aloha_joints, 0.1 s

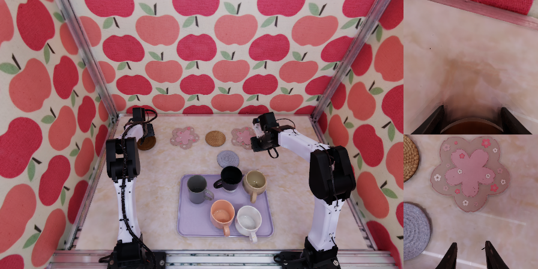R joints 15 116 86 -33 1 2, 472 -184 78, 43 10 -90, 21 -98 -1, 35. L joints 7 143 112 -22 -6 -10, 611 392 14, 58 17 -80, 30 -95 1, 68. Camera -128 77 882, 64 0 -77, 0 -100 0
[0.119, 2.493, 1.947, -0.377, -0.107, -0.173, 0.72, 0.257, 2.024, 1.495, -0.574, 0.011, 0.034, 0.37]

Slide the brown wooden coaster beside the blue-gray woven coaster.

[0.067, 2.403, 1.761, -0.457, -0.220, -0.422, 0.72, 0.257, 2.024, 1.495, -0.574, 0.011, 0.034, 0.37]
